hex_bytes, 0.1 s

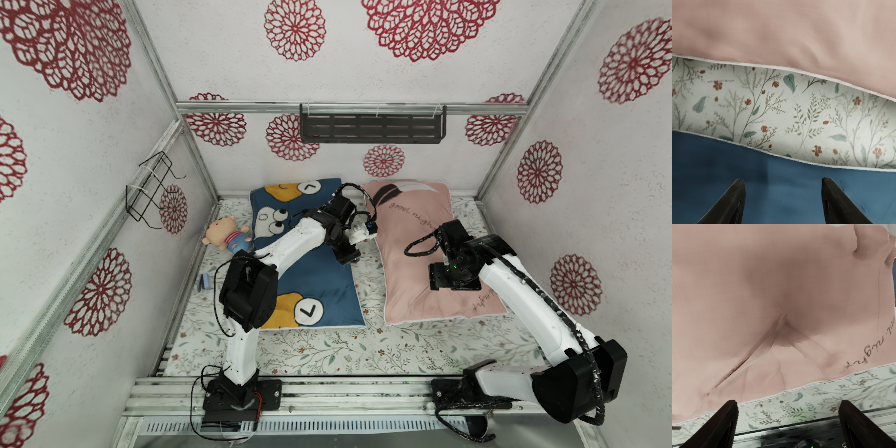R 317 704 370, 14 96 24, 99 -12 -8, 73. L 57 752 503, 43 88 20, 33 5 -94, 55. Camera 892, 1 77 64, 100 -1 0

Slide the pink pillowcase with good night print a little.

8678918067FB7C78113597687D57CD8007BD7F90C5
